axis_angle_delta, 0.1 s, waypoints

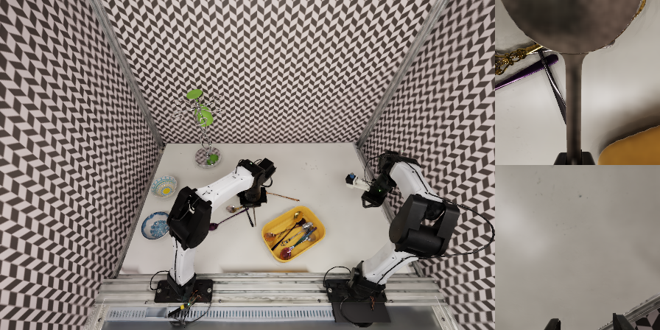R 294 -409 116, 0 0 -100, 77 -64 1, 34. L 288 53 104, 4 -3 -100, 8 -100 4, 6. Camera -120 73 871, 63 0 -78, 0 -100 -1

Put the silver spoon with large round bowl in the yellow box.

right position: -0.1 -0.1 0.1; rotation: -0.77 0.37 0.52 0.4; gripper: 3.5
left position: -1.8 -2.7 1.2; rotation: -0.06 -0.10 -0.99 21.0; gripper: 0.0
